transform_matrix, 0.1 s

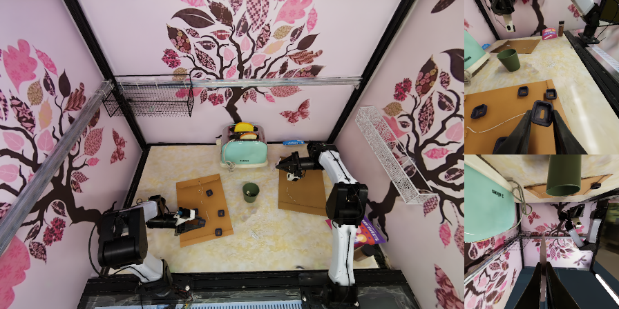R 461 -125 210, -3 98 -19, -100 -3 1, 9. L 222 210 94, 17 -91 -37, -98 -14 -10, 31. Camera -85 39 907, 65 5 -76, 8 -100 0
right matrix: -0.004 -1.000 -0.028 0.461 -0.185 -0.027 0.982 -0.125 -0.983 0.009 -0.185 0.210; gripper: 0.009
left matrix: -0.040 -0.985 0.169 0.222 -0.386 -0.141 -0.912 0.210 0.922 -0.102 -0.374 0.094; gripper: 0.031

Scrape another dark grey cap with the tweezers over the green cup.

right gripper: 0.000
left matrix: -0.124 -0.964 0.234 0.221 -0.468 -0.152 -0.871 0.222 0.875 -0.217 -0.433 0.062; gripper: 0.020
